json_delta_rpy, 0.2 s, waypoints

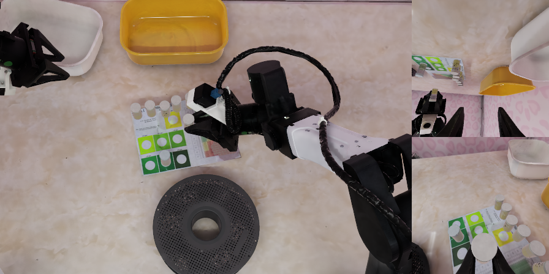R 373 1 92, 11 89 -45, 99 -14 -3, 20. L 472 259 146, 19 -60 -77, 94 33 -2, 41. Camera 20 -6 877, 38 -2 -92, -1 -100 2

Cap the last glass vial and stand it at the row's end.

{"right": {"position": {"x": 7.7, "y": -8.2, "z": 21.7}, "rotation": {"roll": 0.3, "pitch": -1.2, "yaw": 0.4}, "grip": 0.00}}
